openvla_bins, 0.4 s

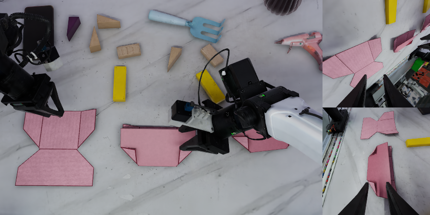R 52 66 814, -72 34 61, 0 -87 49, 36. L -233 9 808, 48 54 69, 83 -2 -56, 36. Camera 850, 2 -38 -92

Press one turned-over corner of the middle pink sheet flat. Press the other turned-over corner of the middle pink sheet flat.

128 128 128 128 128 128 96 153 137 125 165 162 157 97
